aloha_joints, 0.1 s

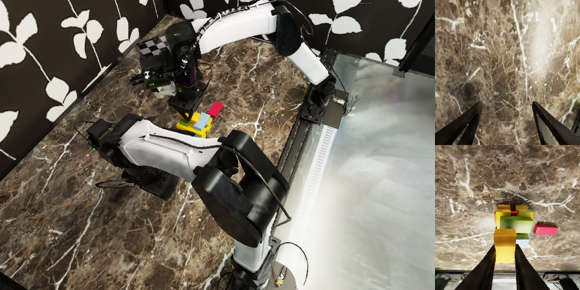R joints 44 132 126 -83 1 42, 327 0 99, 0 -1 -100, 0 -100 1, 28. L joints -8 95 73 -66 9 82, 292 235 98, -1 -17 -99, -100 1 1, 79. Camera 27 455 740, 24 -51 -83, -91 -42 0
[-0.146, 1.661, 1.268, -1.156, 0.155, 1.436, 0.85, 0.772, 2.309, 2.196, -1.457, 0.016, 0.740, 0.30]

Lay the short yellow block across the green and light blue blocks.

[-0.146, 1.661, 1.268, -1.156, 0.155, 1.436, 0.86, 0.772, 2.305, 2.191, -1.452, 0.016, 0.739, 0.17]
